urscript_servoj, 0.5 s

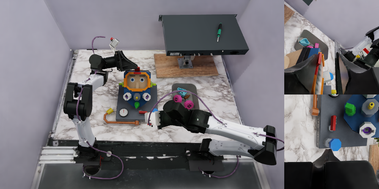R joints 65 60 49 -29 1 -40, 150 -39 177, 32 68 -66, 87 5 48, 0. L joints -9 111 71 71 73 -75, 395 75 283, 11 -99 13, -71 1 70, 44. Camera -164 42 956, 49 -1 -87, -1 -100 1
servoj([1.1299, 1.0498, 0.8507, -0.5110, 0.0139, -0.7008]) # right
rq_move(255) # right
servoj([-0.1504, 1.9403, 1.2364, 1.2384, 1.2728, -1.3007]) # left
rq_move(131) # left

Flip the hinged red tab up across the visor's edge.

servoj([-0.1483, 1.9335, 1.2332, 1.2124, 1.2881, -1.2810]) # left
